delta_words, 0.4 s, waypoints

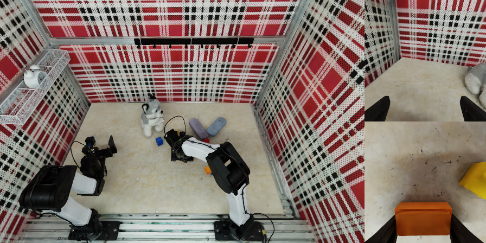R -3 867 462, 2 95 32, 100 -2 -2, 61. L -405 746 490, -18 3 98, 98 -6 18, 95. Camera 887, 0 78 63, 100 1 0

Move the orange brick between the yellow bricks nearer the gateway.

R left 3 down 1 near 2 tipaway 0 close 40 L right 0
